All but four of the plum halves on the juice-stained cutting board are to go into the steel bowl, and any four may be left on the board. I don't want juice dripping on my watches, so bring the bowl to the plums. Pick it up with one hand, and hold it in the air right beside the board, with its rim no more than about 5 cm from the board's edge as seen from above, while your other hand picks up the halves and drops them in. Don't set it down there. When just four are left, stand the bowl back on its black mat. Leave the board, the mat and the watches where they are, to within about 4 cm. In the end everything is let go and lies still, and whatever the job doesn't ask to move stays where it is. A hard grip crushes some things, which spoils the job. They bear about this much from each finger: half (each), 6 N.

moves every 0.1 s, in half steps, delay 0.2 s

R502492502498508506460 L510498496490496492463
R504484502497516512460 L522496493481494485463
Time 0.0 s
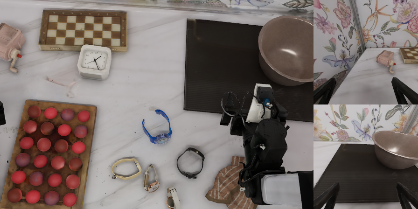C565 R575693345511527596599493490102 L409682335465507593592520534102

R508468506495530524477 L539488486465486472480
R511450512496542534500 L547494482448478462500
R517448511490552543500 L549520472428474457500
R524462503484558545500 L546552456410470456500
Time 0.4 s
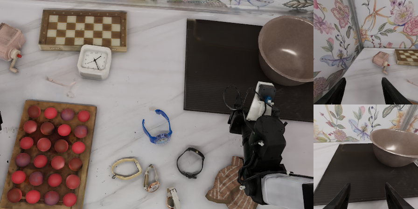C565 R575690346516530594599499483062 L415675335466513593594513532066

R530476495478560547500 L549564442400468453500
R533486488476562547500 L555550431400464451500
R537486488476562545500 L559540425401462449500
R539482486478562545500 L560540417399462449500
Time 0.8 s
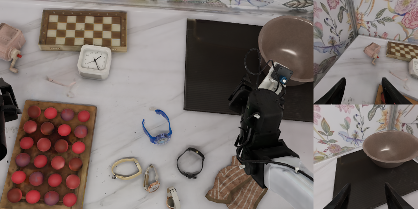C565 R577680350530537588590519461061 L425674336467544584593503535066

R543488488480560545500 L560544409399464449500
R547498486478560543500 L558542403404466450500
R553510485476560543500 L555540399408468454500
R559510485476560543500 L560530405412470454500
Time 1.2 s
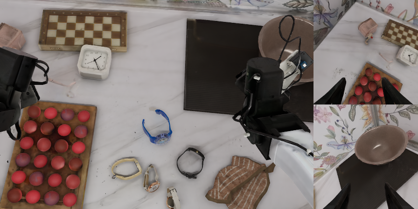C565 R581673352541551576570535438061 L437674334475579555588495548066

R561514485478560543500 L556520417422474460500
R555518485480558545500 L550514424430478463500
R549522486480556547500 L535510434445482473500
R545522486480556547500 L521504445457484480500
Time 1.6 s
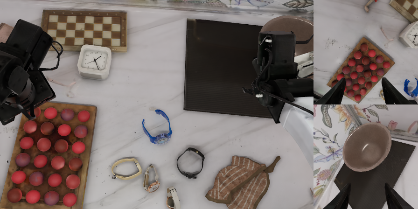C565 R590672354548565559541542419061 L447677327491597521581495559066

R543526486480554547500 L508500458469488487500
R539530486480554547500 L499498468480492495500
R529538485480548543500 L493496474484494499500
R519540483482544539500 L491498480488494501500
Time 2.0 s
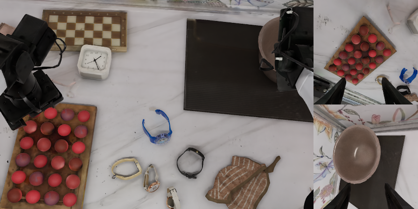C565 R598674355545579542508543410061 L452678322501600505577496563066

R507534480483534531500 L489498482488494503500
R501526480487526523500 L489496484490494502500
R499514482491516514500 L489498486492496502500
R501508484492510508500 L494500490494498502500
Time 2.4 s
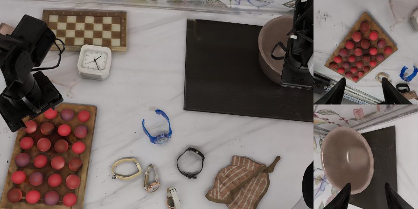C565 R602679356537588529483537408061 L452678321502600502577497564066

R503504488492508504500 L496500494
R506502490494506502500
R506502492494506500500
R508504490494504500500
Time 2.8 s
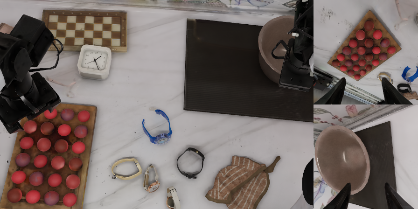C565 R601680355534590526478534409061 L451678319501600499576500565066

R506504492494504498500
R506502494
R504500498
hold
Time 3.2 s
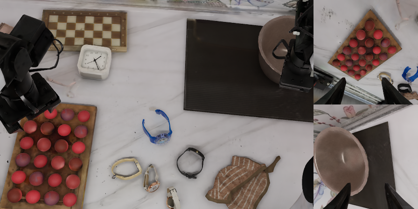C565 R602680354534591524476533409061 L451678319501600498576500565066

hold
hold
hold
hold
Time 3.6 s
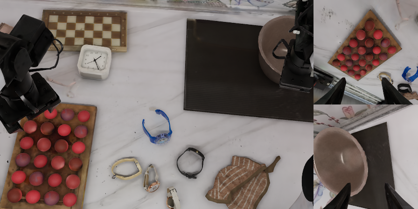C565 R602680353534591523476532408061 L451678319501600499576500565066

hold
hold
hold
R507518520506498500489
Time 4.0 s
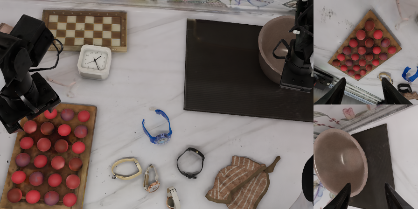C565 R602680353535591522476532408061 L451678319501600499576500565066

R516534537510496500489
R528568547510496500494
R536598544506496500500
R529600527500496502500
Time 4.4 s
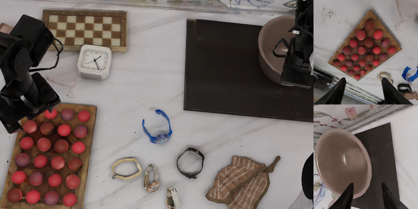C565 R603682356535590525476535409051 L451678319501600499576500565066

R519582517498496502500
R506544508500496504500
R498522502500496504500
R496512496500496504460
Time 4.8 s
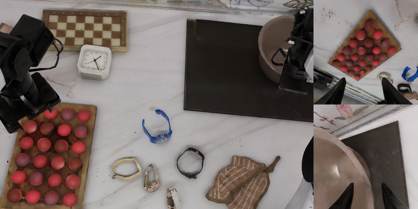C565 R609696359536591522475532409051 L451678319501600499576500565066

R494514494498496504460
R494514494498496504468
R494510496500496504488
R494510500500496504493
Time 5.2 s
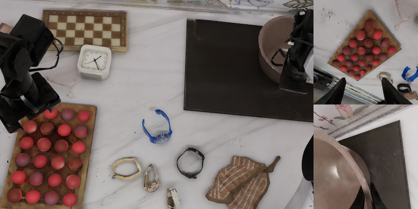C565 R609697359536591522474532409010 L451678320501600499576500565066

R494510500500496504493
R494510500500496504493
R494496492496496504493
R491482482492496506493
R487450477490496506493
R485418473490496506493
R464394468496484502493 L498504498500500500481
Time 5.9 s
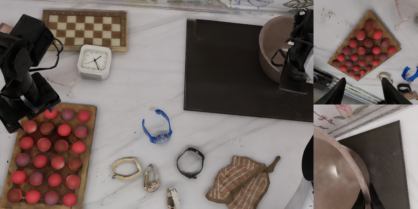C565 R609697359536591522475532409008 L451678320501600499576500565066

R445376475506470500493 L496510498502502500481
R421382478518450499493 L490518494502502500489
R401388481528434499493 L483526487502504500500
R390416469528428501493 L477528479
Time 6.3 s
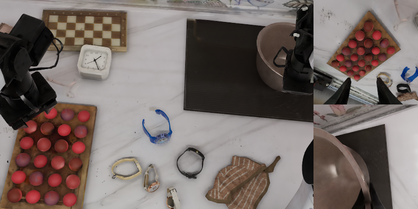C565 R605690352531594514481520404008 L451678320501600500576499565048

R392442463524428501493 L477522477504504498500
R394456465522430503493 L477518477506506498500
R394460467522430503493 L479518479506506498500
R392456469524430505493 L479522479506506498500
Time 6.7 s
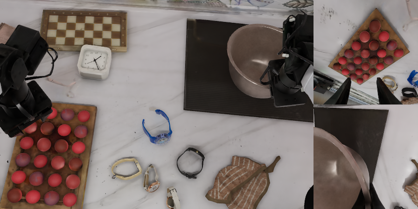C565 R589684343522594525514522403008 L448684317501600498576501565048

R390452469526430507493 L479522479504506498500
R390452469526430509493 L479522479504506498500
R388456467524430509493 L481522479504506498500
R388460465523430511493 L481524477504506500500
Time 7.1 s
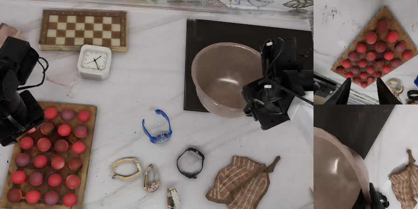C565 R573684332511595529546521414008 L444688314501600498577500564048

R386462463521432511493 L481524477504506500500
R386464459521432513493 L481526481506506498500
R384466455519432513493 L481526485506506498500
R384466451517432515493 L485530487506504500500
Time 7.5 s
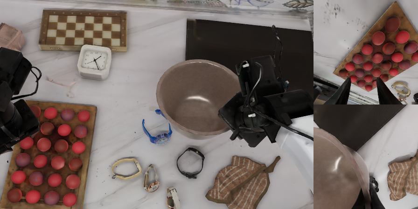C565 R558684323499595532572523435008 L441692311501600498578500563048

R382466451515432517493 L489532488506504500500
R394468457515440517493 L494530490504504500500
R404468460513448517493 L496526492504504500500
R427468473513462517493 L496518494
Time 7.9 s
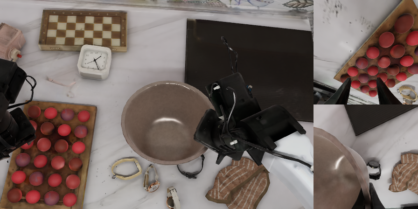C565 R542684314487595530590524463008 L438698309501600498578500562048

R441466487513474517493 L495516488500502500500
R458466498513486517493 L495510488
R466466504513492517493 L497504488
R470466505511494518493 L497504488
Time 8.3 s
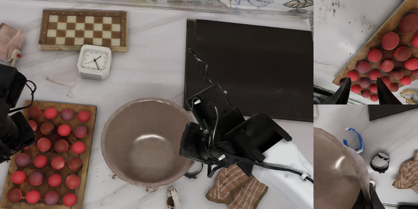C565 R534684309482595527595524480008 L438700309501600499579500562048

R472466507511496518493 L497504488
R472466507511496518493 L497504488
R472466507511496518493 L497504488
R476472507511496516493 L498502490
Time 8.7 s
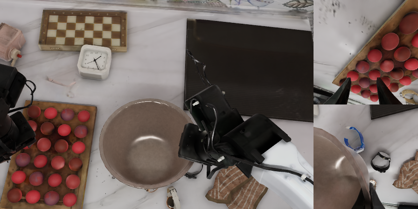C565 R533684308481594527595525482008 L438701309501600499579500562048

R482480509507498512493 L500498494
R490488508504500506493
R496496506
R498496504
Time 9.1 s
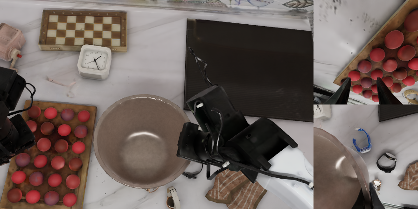C565 R531681309474592530594531484008 L438701307501600498579500561048

R500496504
R500498504
R500498504
R500498504
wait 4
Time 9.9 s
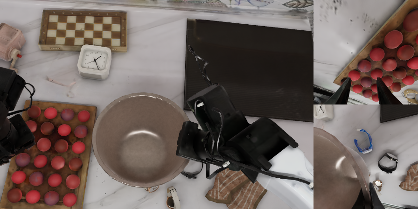C565 R530680309473591531593533485008 L438701307501600499579500561048

hold
L504524510506500500500
L509546520510500498500
L507554514506500498500
L504548510502500500500
L502534504
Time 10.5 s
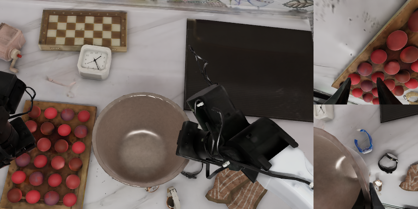C565 R530680309473591531593533485008 L437704307502600500579499561048

L502524498496500500500
L502514500
L502508502
L502508502
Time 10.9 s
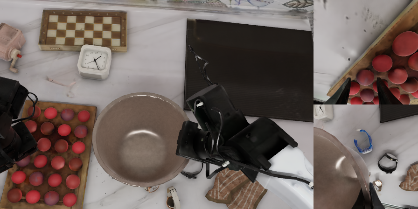C565 R530680309474591531593532485008 L437709307502600500579499561048

L502506502
L504506502
L504506502
L502506504
L502502504
L502500506
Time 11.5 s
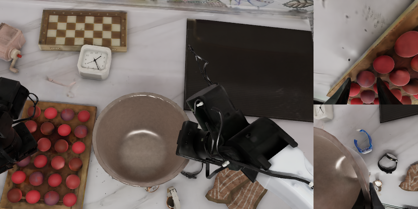C565 R530680309474591531593532485008 L437710306501600498579500561048

L502498506
L502498504
L502498504
L502498504
L502498504
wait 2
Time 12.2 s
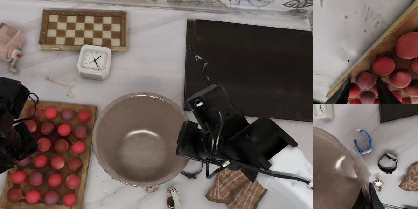C565 R530680309474591531593532485008 L437710307501600498579500561048

hold
hold
L500500498500500500480
L500500498500500500480
L500500500500500500489
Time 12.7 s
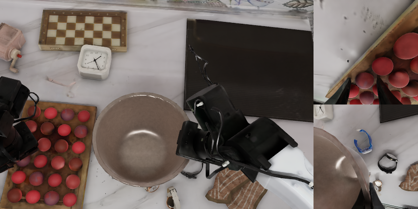C565 R530680309474591531593532485008 L437710307501600499579500561044

L500500498
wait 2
L497480488496500502500
L495462476490500502500
L501420470488498503500
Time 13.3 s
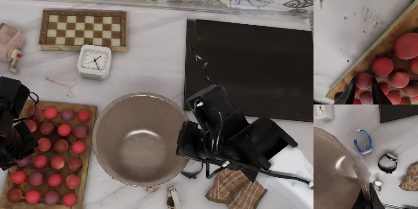C565 R530680309474591531593532485008 L437710307501600498579500561030

L508382468490498502500
L537352472498500500500
L559340471502500498500
L581346472506502496500
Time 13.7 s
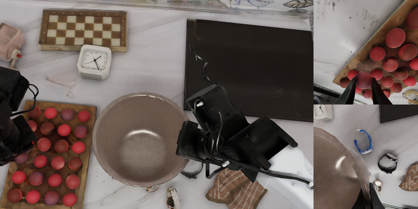C565 R530680309474591531593532485008 L439699307501600498579501561030

L589354474506500496500
L613382483510498496500
L634410494512498495500
L654458503512498495500
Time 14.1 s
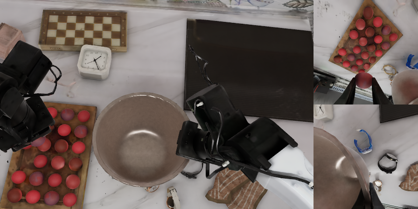C565 R530680309474591531593532485008 L456672308507599509582490556030

L663488510514498495500
L665514514518500495500
L669524522522502491500
L629554528522500489500
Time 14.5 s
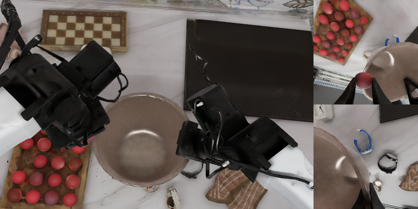C565 R530680309474591531593532485008 L484664307512598514585483549030

L588578534519500487500
L527580521510498498500
L490572510502496508500
L488538509502498506500
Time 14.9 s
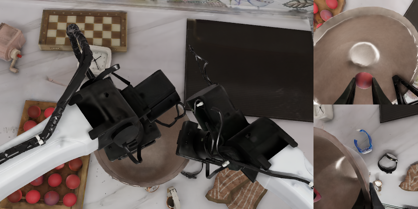C565 R530680309474591531593532485008 L504674306516597518587477544030

L492520508504498504500
L494510510
L492508510
L490508508
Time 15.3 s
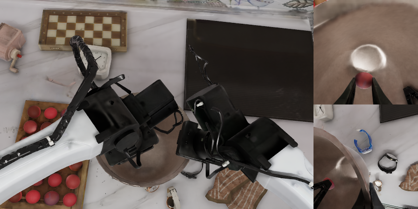C565 R530680309474591531593532485008 L503680306515597517587479545030

L490508506502498504500
L492506506
L494502506
L494502504
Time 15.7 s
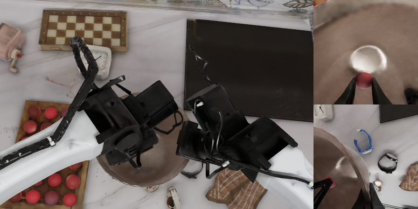C565 R530680309474591531593532485008 L503681307514597518587479545030

L496502504
L496500502
hold
hold
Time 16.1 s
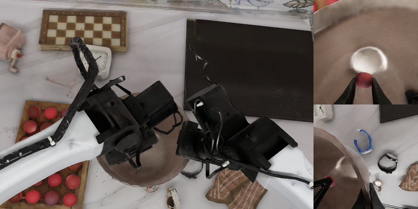C565 R530680309474591531593532485008 L502681307513597519587479545030

hold
hold
L500500500500500500514
L500500500500500500514
L500500500500500500509
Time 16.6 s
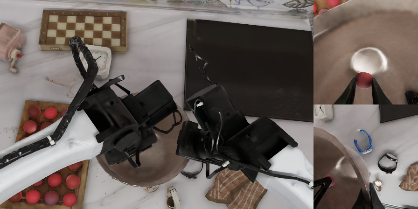C565 R530680309474591531593532485008 L502681307513597519587479545032

hold
hold
hold
L486474491496502506500
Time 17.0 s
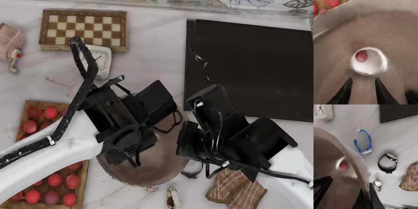C565 R530680309474591531593532485008 L502681307513597519587479545043

L471450483493502512500
L444418503488504511500
L419404524486506509500
L384436551484504509500
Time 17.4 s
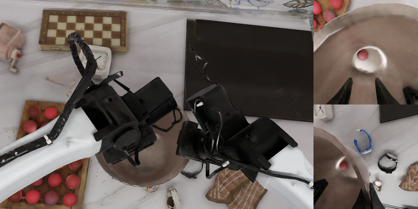C565 R530680309474591531593532485008 L501676307512598518587480546043

L369470564482504509500
L363510564478504509500
L367522568480504507500
L387556575486502503500
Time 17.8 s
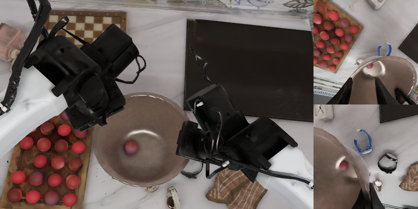C565 R530680309474591531593532485008 L483666320509598516584484551043

L406584580490502500500
L423620562486500503500
L432642551484498503500
L456638544490498500500
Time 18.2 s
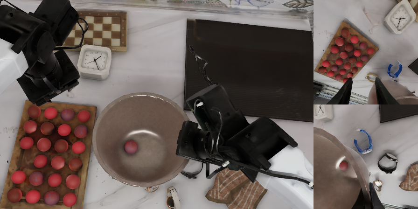C565 R530680309474591531593532485008 L460674333504599509581491558043

L474622549498498498500
L491588526500500496500
L500564502496502498500
L504538492494502498500
